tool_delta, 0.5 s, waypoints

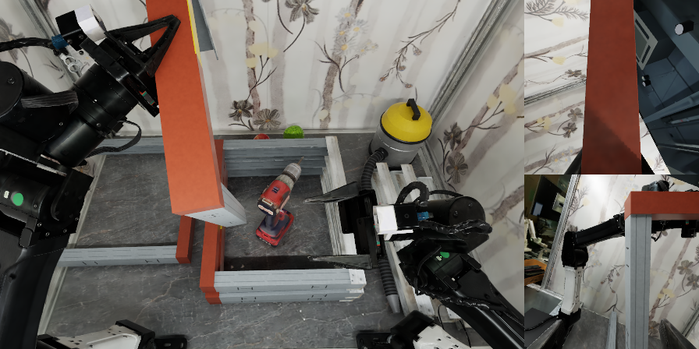R 75 423 198, -96 -20 -18, -9 -37 92, 78. L -110 217 359, 67 -31 68, -3 -92 -39, 32. Camera 876, -1 82 57, 100 1 0

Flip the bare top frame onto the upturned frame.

R475503500500495516501 L545446481532505547468
